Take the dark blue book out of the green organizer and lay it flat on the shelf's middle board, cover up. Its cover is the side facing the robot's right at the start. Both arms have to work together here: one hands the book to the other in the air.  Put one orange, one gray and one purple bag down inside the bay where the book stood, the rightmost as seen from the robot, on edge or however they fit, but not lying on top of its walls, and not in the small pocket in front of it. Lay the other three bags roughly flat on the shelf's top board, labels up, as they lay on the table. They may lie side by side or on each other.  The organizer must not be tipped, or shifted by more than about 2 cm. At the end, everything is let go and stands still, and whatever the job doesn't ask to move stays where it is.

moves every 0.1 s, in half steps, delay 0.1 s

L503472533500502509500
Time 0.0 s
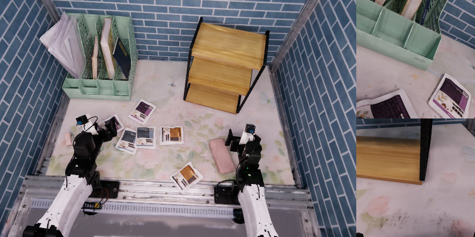C560 R576716358508534594600503491089 L425711367507527596590456506089

L505442568500502518500
L508424592504504522500
L509396604519504524500
L505400598525502522500
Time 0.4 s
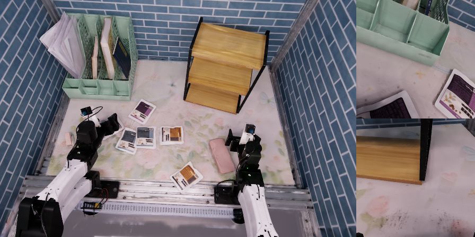C560 R576716358508534594600503491089 L426710377507538592593464508089

L503418597525502522500
L503436598520500522500
L504448599520500522500
L504454599522500523500
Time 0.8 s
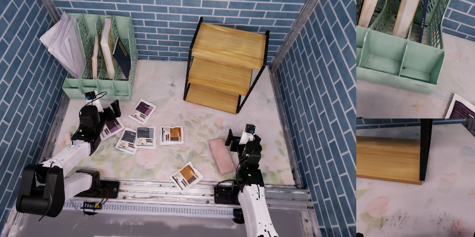C560 R576716358508534594600503491089 L426706391504536593596473506089

L508456601525500522500
L508460601525500522500
L507462603525500522500
L507464603525500522500
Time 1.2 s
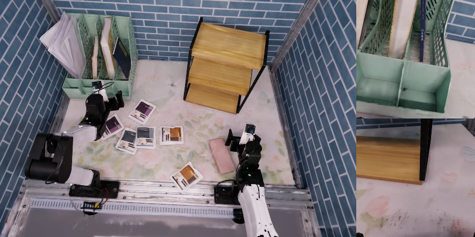C560 R576716358508534594600503491089 L427707406502533594598483504089

L506468596523500521500
L506468571521500516500
L505468559519500515480
L505468555518500514480
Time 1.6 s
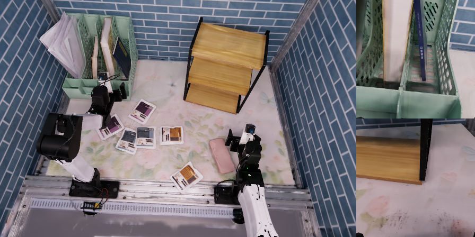C560 R576716358508534594600503491089 L428708417500528596599490503080

L505472555516500513489
L506476548513498509500
L505478539511498508500
L505480534511500508475
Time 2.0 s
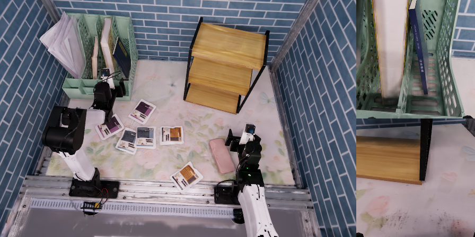C560 R576716358508534594600503491089 L428707424499525597600494503070

L502480530510500507475
L502482530510500507487
L502480530510500507500
L502482530510498507500
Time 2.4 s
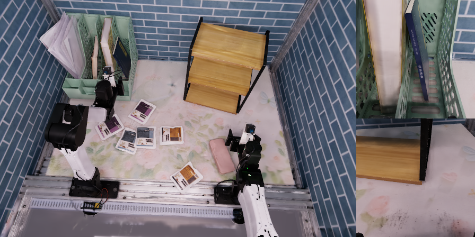C560 R576716358508534594600503491089 L429707427499523597600497502045

L500482525509498505500
L500482521507498504500
L502480514507500504500
L502480514507500504500
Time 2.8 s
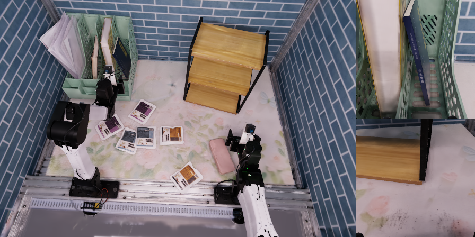C560 R576716358508534594600503491089 L429707429498522598600498502045

L501482512505500503500
L501482512506500501500
L502486510
L501494507
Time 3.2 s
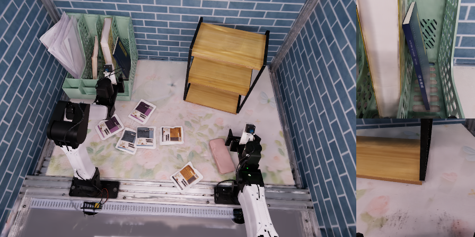C560 R576716358508534594600503491089 L429705430498520598600498502045

hold
hold
hold
hold
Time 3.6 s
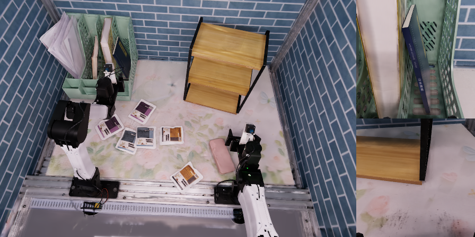C560 R576716358508534594600503491089 L429705430498519598600499502045

hold
L507504522500484500493
L513508543500468500493
L518514561500458500491
L509522561496456498494
L483526554494464499500
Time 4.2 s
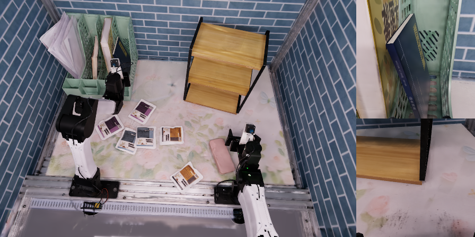C560 R576716358508534594600503491089 L435704440485516598599500515034

L469528547492474498500
L465526540492482498500
L466526539490490497500
L471524534490492497500
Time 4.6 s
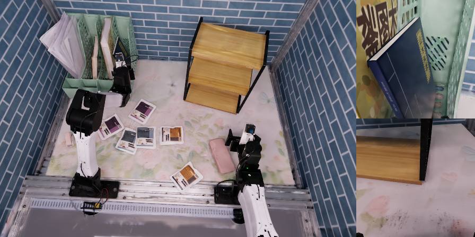C560 R576716358508534594600503491089 L433705449476515596597499524034

L474524532491496500500
L483524520491498500500
L487526511491498500500
L500526509489516499500
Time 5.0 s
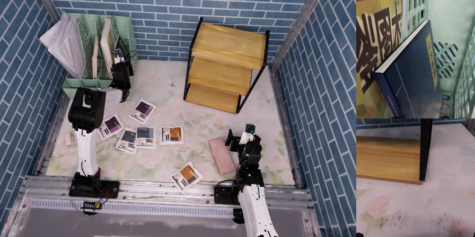C560 R576716358508534594600503491089 L431705453474515595597499526034

L511524513491532500500
L510524512491530500489
L508522506491522500489
L511522501493514501494
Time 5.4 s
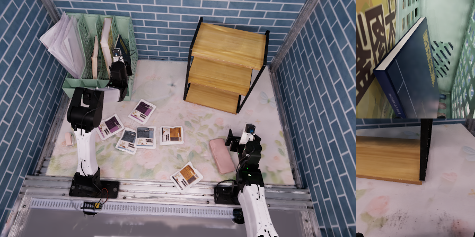C560 R576716358508534594600503491089 L431706455483516597598499518023

L512522499493510501500
L507520499493508501500
L505522498494508499500
L504520497494506499477
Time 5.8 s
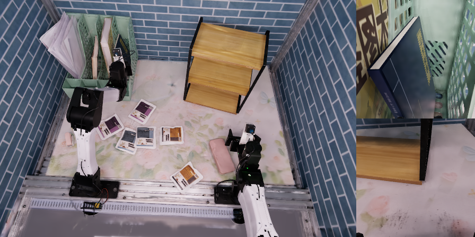C560 R576716358508534594600503491089 L433706455487517598599499514023

L499518497494502499477
L495514497496500500493
L493512496
L492508498
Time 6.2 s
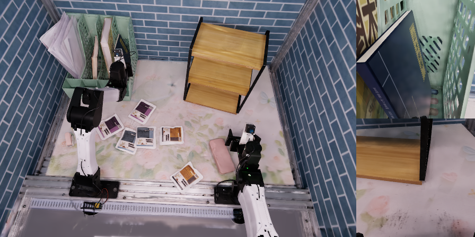C560 R576716358508534594600503491089 L433707455489519598599499512000

L495506497
L499474497498502499500
L504442497500508500500
L506396489500512500500
